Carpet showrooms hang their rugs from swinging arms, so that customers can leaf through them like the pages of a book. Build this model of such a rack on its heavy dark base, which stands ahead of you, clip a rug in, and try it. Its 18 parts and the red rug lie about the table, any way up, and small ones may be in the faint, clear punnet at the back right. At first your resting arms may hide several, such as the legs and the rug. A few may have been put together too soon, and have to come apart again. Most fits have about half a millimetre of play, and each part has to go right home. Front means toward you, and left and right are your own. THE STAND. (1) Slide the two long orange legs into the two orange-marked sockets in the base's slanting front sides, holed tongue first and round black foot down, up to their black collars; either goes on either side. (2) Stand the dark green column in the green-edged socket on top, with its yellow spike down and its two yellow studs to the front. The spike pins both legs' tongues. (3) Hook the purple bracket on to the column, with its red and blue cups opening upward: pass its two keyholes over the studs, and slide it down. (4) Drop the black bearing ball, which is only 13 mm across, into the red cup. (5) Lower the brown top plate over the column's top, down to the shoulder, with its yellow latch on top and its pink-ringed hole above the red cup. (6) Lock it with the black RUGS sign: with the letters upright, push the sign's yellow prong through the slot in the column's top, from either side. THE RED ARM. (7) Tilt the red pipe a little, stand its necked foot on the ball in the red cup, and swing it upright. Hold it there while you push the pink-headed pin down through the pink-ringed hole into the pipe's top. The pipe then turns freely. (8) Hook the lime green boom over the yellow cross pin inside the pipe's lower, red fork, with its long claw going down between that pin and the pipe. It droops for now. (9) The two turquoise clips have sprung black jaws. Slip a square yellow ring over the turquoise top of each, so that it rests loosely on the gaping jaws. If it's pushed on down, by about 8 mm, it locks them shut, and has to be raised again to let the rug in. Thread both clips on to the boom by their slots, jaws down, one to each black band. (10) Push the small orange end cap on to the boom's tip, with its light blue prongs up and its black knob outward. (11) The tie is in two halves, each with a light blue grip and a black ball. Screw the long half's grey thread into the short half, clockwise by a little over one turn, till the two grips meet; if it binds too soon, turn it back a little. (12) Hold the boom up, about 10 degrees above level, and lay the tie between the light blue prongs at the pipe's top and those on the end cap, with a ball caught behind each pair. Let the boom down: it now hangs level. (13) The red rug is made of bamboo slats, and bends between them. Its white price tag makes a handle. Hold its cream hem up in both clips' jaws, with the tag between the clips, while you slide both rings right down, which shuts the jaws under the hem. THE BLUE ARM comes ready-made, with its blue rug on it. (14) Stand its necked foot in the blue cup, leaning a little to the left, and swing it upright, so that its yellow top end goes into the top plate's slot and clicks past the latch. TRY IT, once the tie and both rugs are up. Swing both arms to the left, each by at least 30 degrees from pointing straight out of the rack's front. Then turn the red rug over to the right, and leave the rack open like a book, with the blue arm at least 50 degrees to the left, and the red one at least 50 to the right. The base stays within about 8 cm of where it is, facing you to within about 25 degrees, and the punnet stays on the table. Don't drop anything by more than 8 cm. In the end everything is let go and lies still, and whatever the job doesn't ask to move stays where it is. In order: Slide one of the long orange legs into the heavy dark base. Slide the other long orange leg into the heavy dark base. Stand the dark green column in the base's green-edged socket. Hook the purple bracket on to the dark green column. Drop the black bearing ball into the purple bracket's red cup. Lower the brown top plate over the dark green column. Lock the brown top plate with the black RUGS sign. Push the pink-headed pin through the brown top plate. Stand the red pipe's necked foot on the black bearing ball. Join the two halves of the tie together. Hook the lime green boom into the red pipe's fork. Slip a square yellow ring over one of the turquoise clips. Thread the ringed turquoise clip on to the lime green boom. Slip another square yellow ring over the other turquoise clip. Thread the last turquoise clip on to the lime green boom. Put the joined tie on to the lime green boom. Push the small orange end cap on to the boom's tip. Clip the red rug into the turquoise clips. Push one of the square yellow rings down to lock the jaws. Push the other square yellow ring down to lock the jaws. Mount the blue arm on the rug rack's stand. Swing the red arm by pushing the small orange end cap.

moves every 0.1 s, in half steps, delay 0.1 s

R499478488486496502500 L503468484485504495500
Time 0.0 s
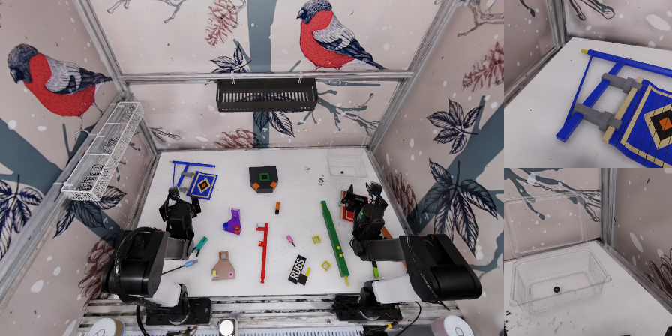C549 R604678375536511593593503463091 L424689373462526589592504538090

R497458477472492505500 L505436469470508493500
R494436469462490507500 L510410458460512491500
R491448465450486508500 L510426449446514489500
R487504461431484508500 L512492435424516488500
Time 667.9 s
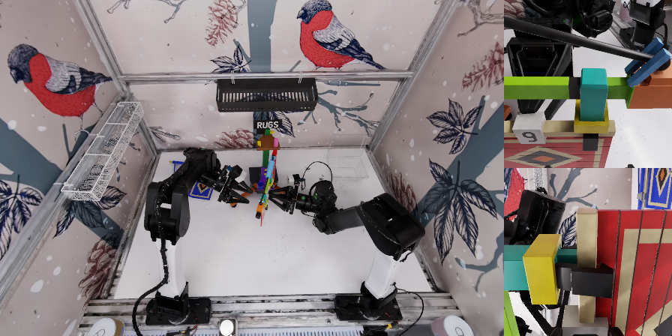C549 R512675367403502525502600500026 L496666359590533473472498404037

L544506480
L547496479507500499500
L542486490511498496500
L534488493511498496500
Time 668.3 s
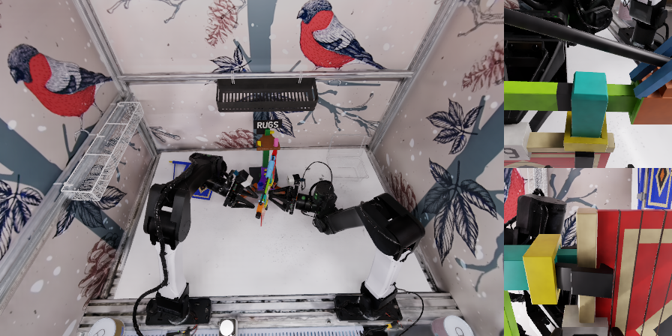C549 R512675367403502525502600500026 L501670356590533472472495404037

L528490495508498497500
L523488497508498497500
L522486495508500497500
L521486492508500497500
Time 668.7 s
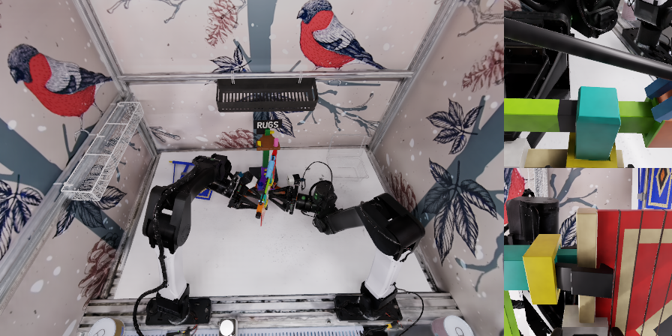C549 R512675367403502525502600500026 L504671356590534473473496404037

L522484490508500497500
L515484491508500497500
L509480495508500497500
L507480494508500497463
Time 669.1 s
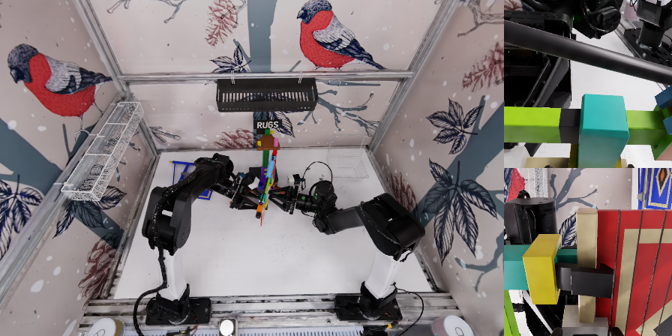C549 R512675367403502526502600500026 L506672356590534474474496404037

L503480493508500497463
L503480493508502497475
L503480493508502497475
L503480493508502497475
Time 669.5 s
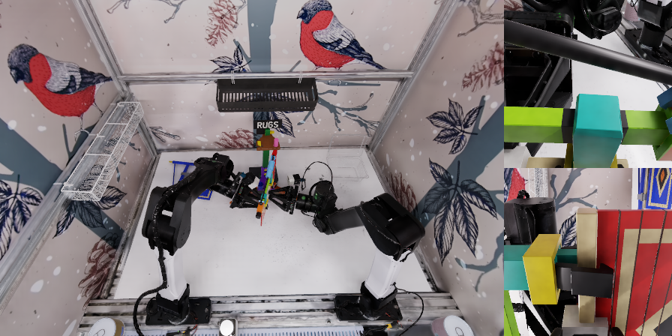C549 R512675367403501526501600500026 L506672356591534474474495404026

L505480494508502497490
L505480494508502497490
L505480494508502497490
L504480495508500497490
L504482495508500497490
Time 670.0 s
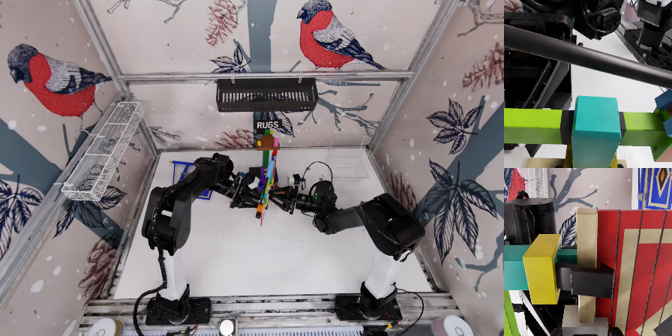C549 R512675367403501526501600500026 L506671356591534474474496404026

L503490497
L503502497
L503508499
L501506498
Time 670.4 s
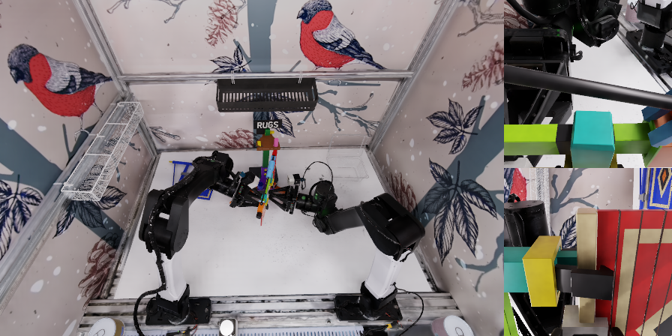C549 R512675367403501526501600500026 L506668355591533475474500403026

L501504498
L500504500
hold
hold
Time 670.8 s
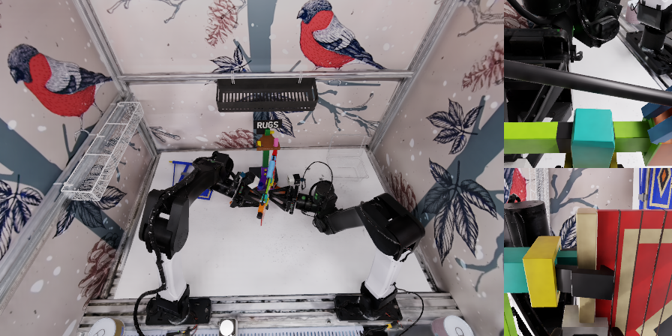C549 R512675367403501526501600500026 L507669355591533475474500403026

L501508503
L502512505499502502490
L500524504499502506490
L498534505497502512490
L496546505497500516490
L494556504495500520490
L491564505495500522490
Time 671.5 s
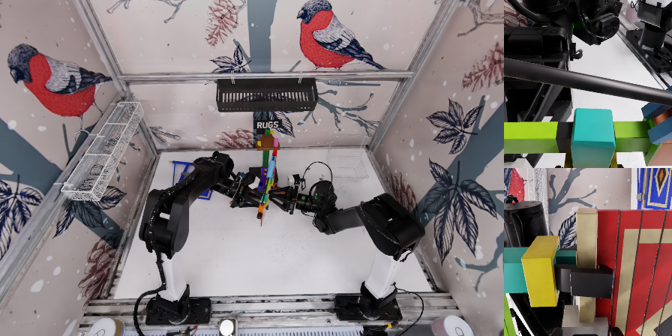C549 R512675367403502526502600499026 L507669355591534475474500403026

R500496500 L491572505494500524490
R500496500 L489580504492500527490
R500494500 L487584505491500529490
R500494500 L485586504493500530490
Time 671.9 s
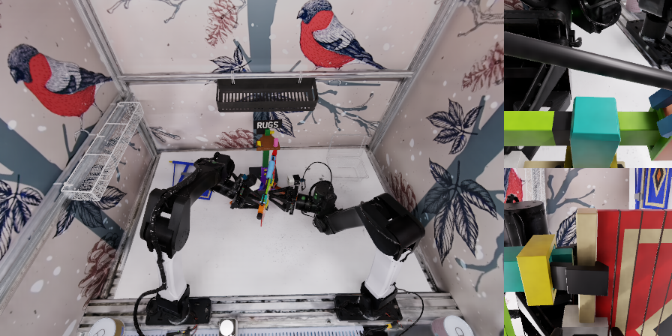C549 R512676367403503526502600499026 L506672355589537475474499404026

R500492500 L483594503492500533490
R500490500 L483590503492500532490
R499490502 L480598504491498535490
R500490500 L479606504492498538490
R500490500 L477612503490498542490
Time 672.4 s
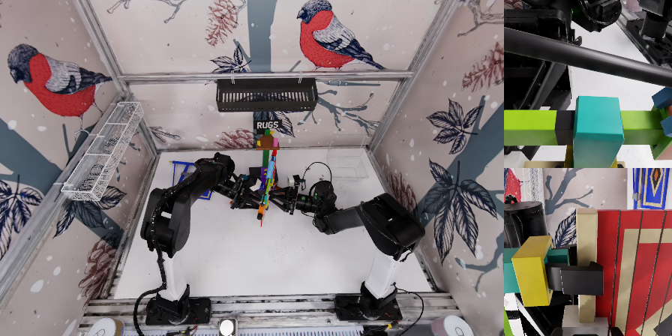C549 R513676367403503526503600498026 L507673355589538475474498404026

R500488500 L477610503490498542490
R499488502 L477616503491498544490
R499488502 L474622504490498546490
R499488502 L472628503489498548490
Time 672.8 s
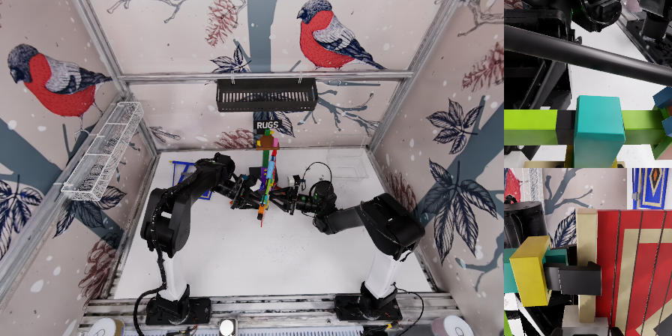C549 R513677367403503526503600498026 L507673355589537475474498403026

R499488502 L471632502490498551490
R499488502 L471632502490498551490
R499488502 L471630502489498550490
R501488503 L471630502489498550490
R501488503 L471630502489498550490
R499488502 L471630502490498551490
R499488502 L471630502490498551490
R499490502 L471630502490498551490
R499490502 L471632502489498550490
R499490502 L471632502489498550490
R499490502 L471630502489498550490
R499490502 L472614503489498543490
R499490502 L476596505491498535490
R499490502 L480578504492498527490
R499492502 L485562504494498519490
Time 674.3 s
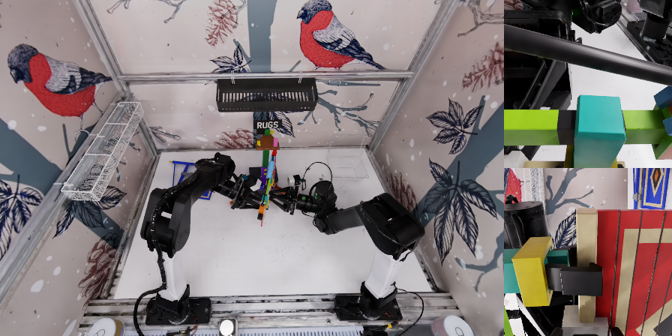C549 R513676368403503526503600498026 L507673355590537475474499403026

R499492502 L489546504494500513490
R498494499 L495530502497500507490
L497516501497500503490
L502502501497500497490
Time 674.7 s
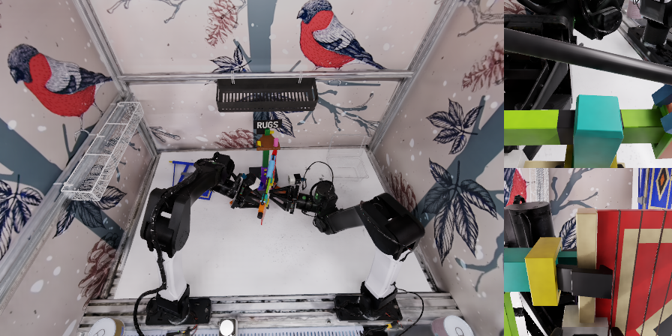C549 R513675368404501527501600501025 L507671356591534476474499403026

R498504499 L500506500498500499514
R498508499495498496490 L500510500499500502513
R498512499494498495490 L500514500498500504512
R498514495494496495490 L499520502
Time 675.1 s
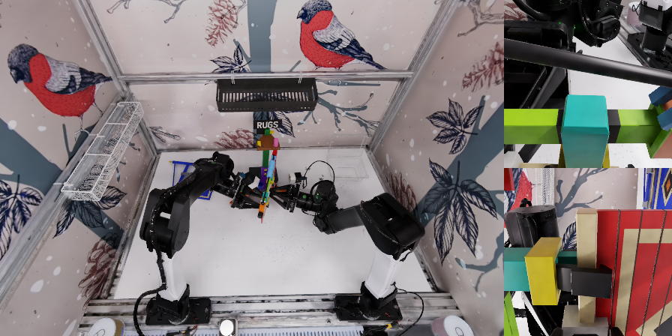C549 R513673369404499528500600503025 L507670356592531476474500403037

R499516493492496494490 L500520500498500505500
R499516493492496494490 L500520500498500505500
R498516495494498495490 L489514504498500505500
R498514495 L479506508498500505500
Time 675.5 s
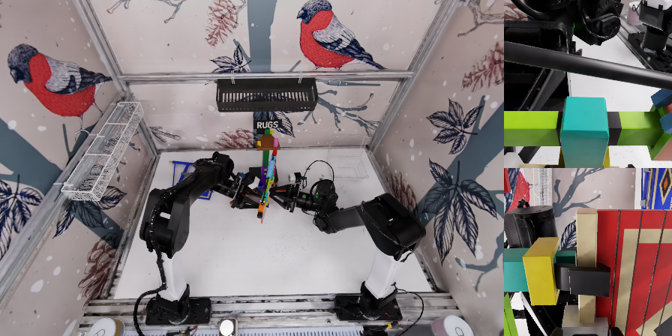C549 R513674369404500527501600501025 L507670356592531476474500403037

R498512495 L466498511498500505500
R501512498 L458492516
R503514499 L460492515
R504518500 L461488513
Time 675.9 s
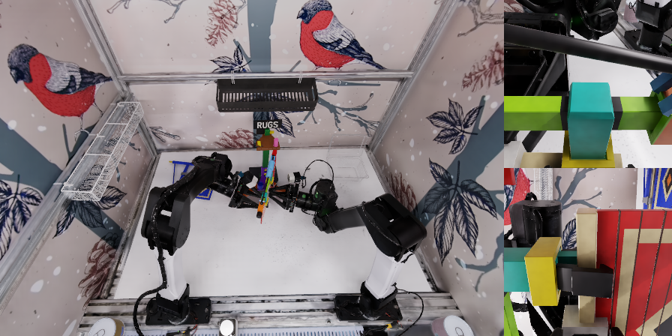C549 R513673368404500526501600502025 L504670356591533475474499404037

R504520500495500498490 L467486509
R503520499495500498490 L471486511
R503520499495500498490 L471488511
R503520499495500498490 L474488510
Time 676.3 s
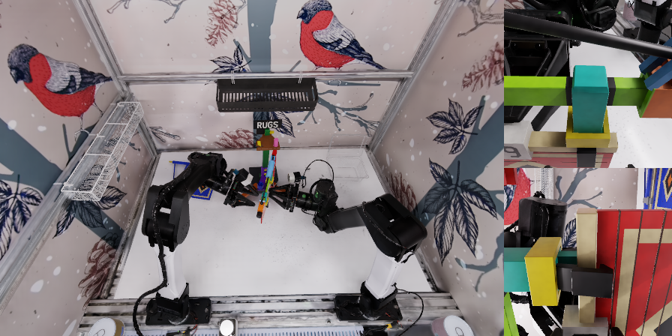C549 R513672368404500526501600502025 L501668357591534474473499404037

R503520499495500498490 L474488510
R503518499 L473488512
R503518499 L477490512
R502514501 L482494510
